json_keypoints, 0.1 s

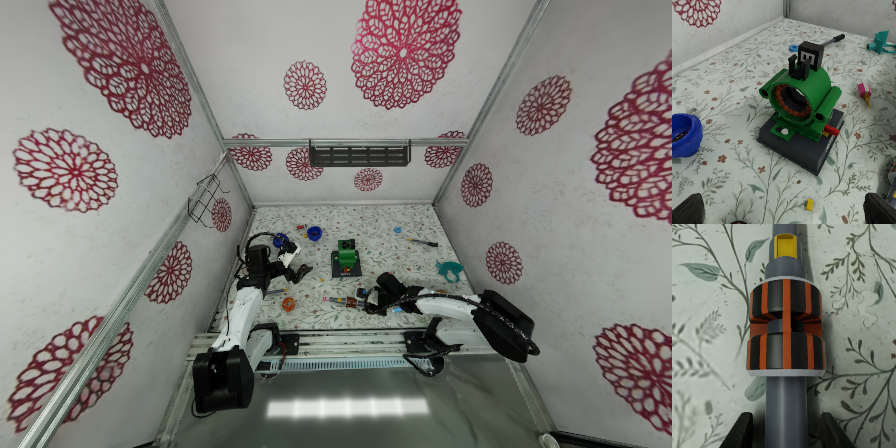R 139 -64 22, 10 63 -77, 99 -16 0, 38. L 262 188 188, 52 -77 -37, -83 -56 0, 93. Camera -137 65 878, 65 -1 -76, -2 -100 0
{"right": {"points": [126.9, -139.6, 114.8, 110.9, -59.5, 22.2, 167.8, -68.6, 22.5]}, "left": {"points": [199.5, 280.1, 232.3, 215.6, 156.3, 187.4, 309.1, 219.9, 187.9]}}

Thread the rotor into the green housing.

{"right": {"points": [127.8, -138.4, 116.9, 112.3, -57.7, 25.0, 168.6, -66.5, 25.4]}, "left": {"points": [199.5, 280.0, 232.4, 215.7, 156.3, 187.4, 309.1, 219.9, 188.1]}}
